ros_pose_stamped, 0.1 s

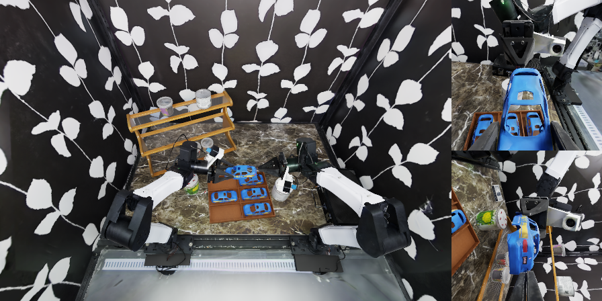R 233 -72 251, -6 99 -14, 16 15 98, 2. L 228 51 235, -9 -99 -10, -99 7 15, 50. Camera -158 75 873, 61 0 -79, 1 -100 1
right_pose: {position: {x: 0.2326, y: -0.0722, z: 0.2510}, orientation: {x: -0.043, y: -0.754, z: -0.651, w: 0.075}}
right_gripper: {position: 0.0024}
left_pose: {position: {x: 0.2282, y: 0.0510, z: 0.2353}, orientation: {x: 0.542, y: -0.507, z: 0.413, w: 0.528}}
left_gripper: {position: 0.0497}

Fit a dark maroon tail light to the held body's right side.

right_pose: {position: {x: 0.2336, y: -0.0701, z: 0.2463}, orientation: {x: -0.049, y: -0.754, z: -0.650, w: 0.081}}
right_gripper: {position: 0.0000}
left_pose: {position: {x: 0.2281, y: 0.0510, z: 0.2354}, orientation: {x: 0.541, y: -0.507, z: 0.412, w: 0.529}}
left_gripper: {position: 0.0070}
